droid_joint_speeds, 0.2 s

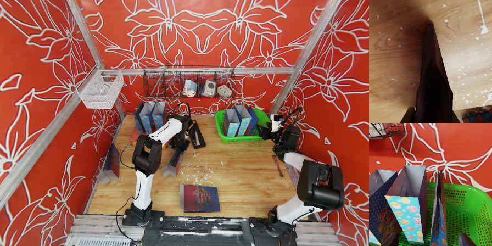R joints -12 93 48 31 -31 -3, 468 -322 207, 93 31 -19, 30 -95 -6, 63. L joints -26 117 99 -78 0 -7, 331 152 96, -10 3 -99, -30 -95 0, 30. Camera -151 72 881, 67 6 -74, 7 -100 -2

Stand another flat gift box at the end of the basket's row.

[0.05, -0.15, 0.35, -0.60, -0.61, 0.02, 0.32, 0.03, -0.28, 0.10, 0.02, 0.30, 0.15, 0.72]
